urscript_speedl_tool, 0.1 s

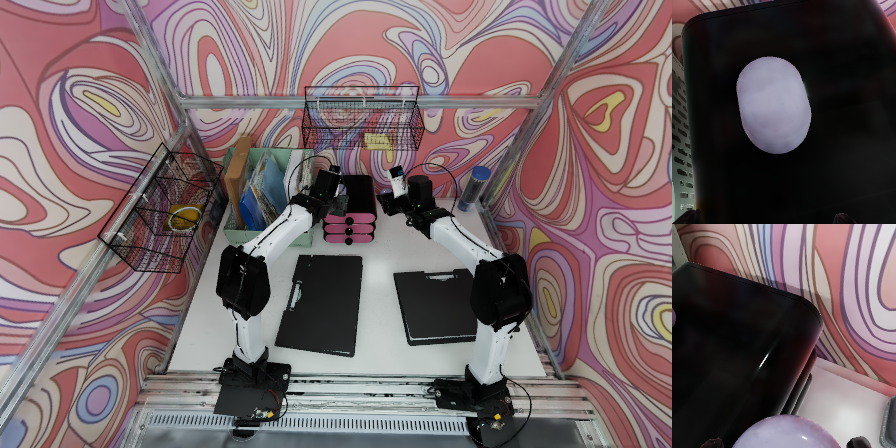R 159 664 667, -39 42 82, 90 0 43, 51. L -20 667 643, 20 65 73, 96 1 -27, 56. Camera 891, -2 77 63, 100 2 0

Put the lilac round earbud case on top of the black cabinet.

speedl(in_tool([0.029, -0.077, 0.098, 0.01, 0.00, -0.03]), a=5) # right
rq_move(134) # right
speedl(in_tool([-0.092, 0.018, -0.112, 0.08, -0.08, 0.02]), a=5) # left
rq_move(104) # left
